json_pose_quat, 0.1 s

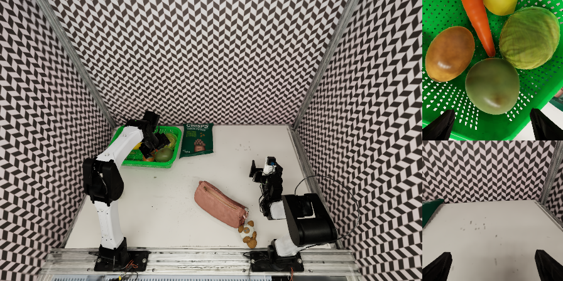R 379 -298 125, 99 -5 -16, -5 -100 -2, 93. L 459 213 128, 26 -6 -96, 58 -79 20, 89. Camera -110 -61 890, 64 1 -77, 0 -100 -1
{"right": {"position": [0.379, -0.298, 0.125], "rotation": [0.010, 0.761, -0.026, 0.648], "gripper": 0.093}, "left": {"position": [0.459, 0.213, 0.128], "rotation": [0.068, 0.940, 0.315, 0.114], "gripper": 0.089}}

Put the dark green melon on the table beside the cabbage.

{"left": {"position": [0.461, 0.210, 0.118], "rotation": [0.065, 0.940, 0.316, 0.108], "gripper": 0.088}}
